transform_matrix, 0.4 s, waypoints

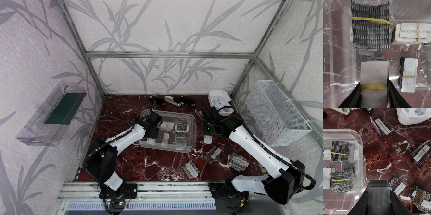R 278 -200 187, 46 -7 -88, -14 -99 0, 31. L 309 131 87, 38 -6 -92, -14 -99 0, 45. Camera -120 76 883, 63 -1 -77, -1 -100 1
right matrix: 0.875 -0.138 0.464 0.278 -0.121 -0.990 -0.065 -0.200 0.469 0.001 -0.883 0.187; gripper: 0.031
left matrix: 0.913 -0.138 0.384 0.309 -0.127 -0.990 -0.055 0.131 0.388 0.002 -0.922 0.087; gripper: 0.045

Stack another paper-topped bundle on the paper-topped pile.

right matrix: 0.875 -0.138 0.464 0.278 -0.121 -0.990 -0.065 -0.200 0.469 0.001 -0.883 0.188; gripper: 0.022
left matrix: 0.928 -0.065 0.367 0.300 -0.063 -0.998 -0.016 0.146 0.368 -0.008 -0.930 0.142; gripper: 0.059
